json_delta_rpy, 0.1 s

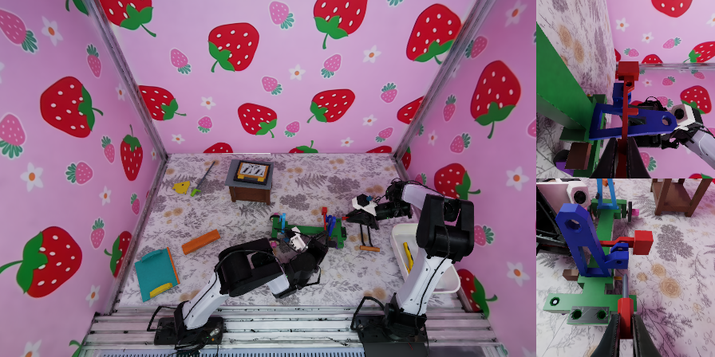R 341 -238 88, 9 85 -52, 100 -9 3, 13. L 275 -137 89, 81 -58 -6, 3 -7 100, 9. Camera -122 61 885, 64 0 -77, -1 -100 -1

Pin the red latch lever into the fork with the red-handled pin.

{"right": {"position": {"x": 0.7, "y": 0.0, "z": 0.3}, "rotation": {"roll": 0.1, "pitch": -0.2, "yaw": 0.0}, "grip": 0.00}, "left": {"grip": 0.00}}
